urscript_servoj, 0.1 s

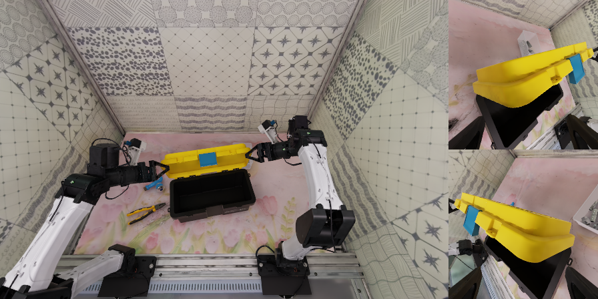R joints -2 90 97 -76 -51 -19, 327 -192 309, 27 77 -58, 53 -62 -58, 91. L joints -13 60 71 -52 27 -22, 259 167 309, 54 -62 -57, -27 -77 58, 90. Camera -120 -70 884, 63 -1 -77, -1 -100 0
servoj([-0.0429, 1.5666, 1.6957, -1.3229, -0.8909, -0.3312]) # right
rq_move(4) # right
servoj([-0.2353, 1.0473, 1.2345, -0.9006, 0.4765, -0.3791]) # left
rq_move(6) # left

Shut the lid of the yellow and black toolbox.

servoj([-0.0120, 1.5730, 1.7075, -1.2670, -0.8586, -0.2474]) # right
rq_move(2) # right
servoj([-0.2450, 1.0901, 1.2663, -0.8883, 0.4683, -0.3871]) # left
rq_move(4) # left
